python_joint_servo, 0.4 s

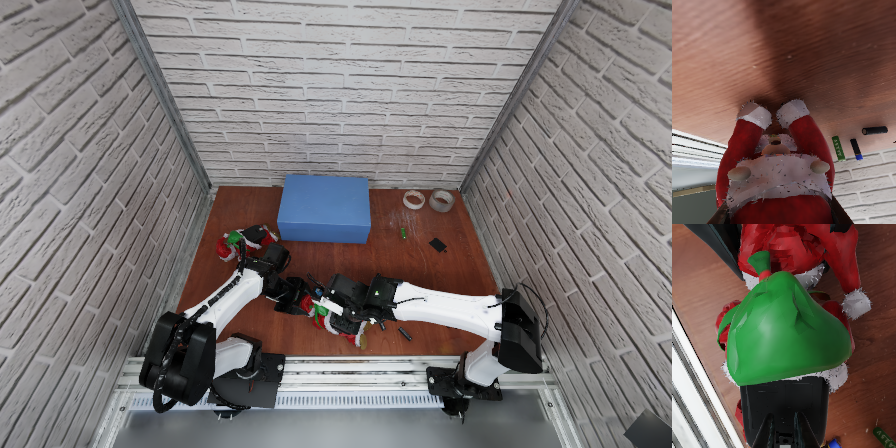R joints 72 97 74 -48 4 -2, 130 53 119, 17 28 -94, 95 -31 8, 14. L joints -13 68 36 -49 39 -91, 162 154 90, -3 -65 -76, 96 -22 15, 47. Camera -135 83 886, 61 1 -79, 7 -100 4
right.servo_j([1.261, 1.685, 1.289, -0.835, 0.071, -0.031])
right.gripper.move(0.014)
left.servo_j([-0.234, 1.178, 0.630, -0.857, 0.683, -1.589])
left.gripper.move(0.047)

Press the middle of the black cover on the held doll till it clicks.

right.servo_j([1.253, 1.702, 1.270, -0.777, 0.073, -0.039])
left.servo_j([-0.234, 1.178, 0.630, -0.857, 0.681, -1.589])
left.gripper.move(0.037)
